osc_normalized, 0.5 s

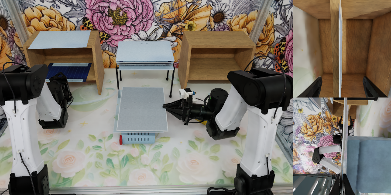R 298 -87 137, 22 98 1, 0 1 -100, 2. L 495 356 111, 98 20 -2, 2 1 100, 71. Camera -246 11 664, 75 -3 -66, -3 -100 2

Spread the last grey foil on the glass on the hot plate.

[0.000, -0.001, -0.002, 0.000, 0.000, 0.000, 1.00, 0.000, 0.000, 0.000, 0.000, 0.000, 0.000, -0.55]
